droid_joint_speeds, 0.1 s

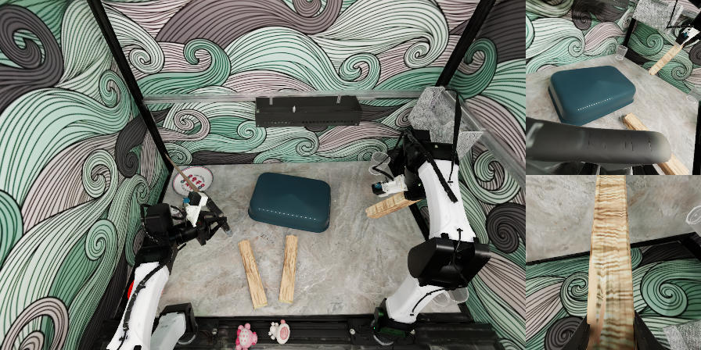R joints -11 100 112 -86 20 -100, 335 -421 270, 19 -39 -90, 98 -2 21, 35. L joints 7 51 38 -15 58 8, 264 190 250, 56 -79 -25, -74 -61 28, 27. Camera -141 35 897, 67 3 -74, 1 -100 -3

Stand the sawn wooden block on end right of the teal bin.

[-0.06, 0.12, -0.12, 0.20, 0.41, -0.19, 1.00, -0.01, 0.00, 0.02, 0.05, 0.00, 0.00, 1.00]
